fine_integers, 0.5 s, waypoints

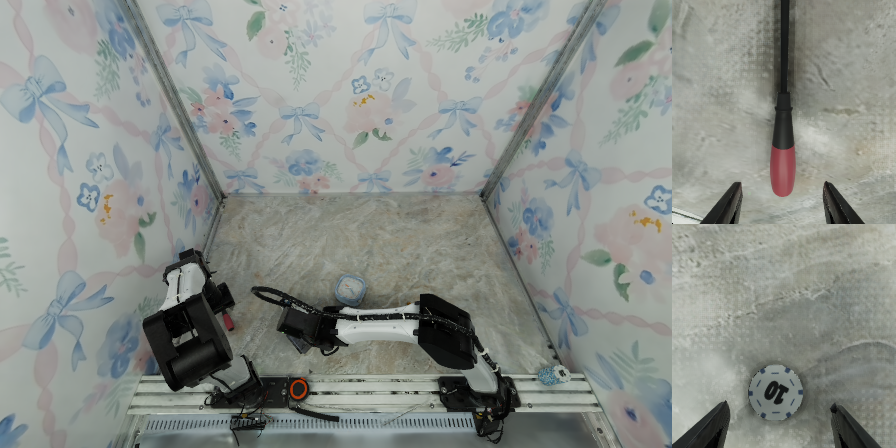R 157 174 35, 34 33 -88, 72 -69 2, 61. L 203 422 59, -1 0 -100, 56 -83 0, 52. Camera -122 73 875, 63 0 -77, 0 -100 0
15742,17401,3515,-26528,-11376,-6819,6130,20267,42213,5908,30023,9245,-239,5170

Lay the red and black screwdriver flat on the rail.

16196,18454,1825,-26536,-11283,-6875,6150,20218,42126,3082,29973,9367,-240,5248
